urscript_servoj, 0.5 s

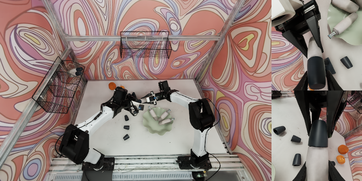R joints 21 116 82 -15 -65 -83, 380 7 163, -8 95 -32, 80 25 55, 33. L joints -28 84 59 -13 18 80, 353 59 191, 52 -62 -59, -66 15 -73, 32. Camera -119 65 896, 63 0 -78, -1 -100 -1
servoj([0.3736, 2.0314, 1.4336, -0.2698, -1.1427, -1.4479]) # right
rq_move(166) # right
servoj([-0.4873, 1.4706, 1.0350, -0.2303, 0.3070, 1.3942]) # left
rq_move(169) # left

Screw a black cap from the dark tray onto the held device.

servoj([0.3768, 2.0631, 1.4838, -0.4348, -1.1738, -1.5118]) # right
rq_move(255) # right
servoj([-0.5027, 1.4693, 1.0295, -0.2486, 0.3531, 2.0426]) # left
rq_move(90) # left
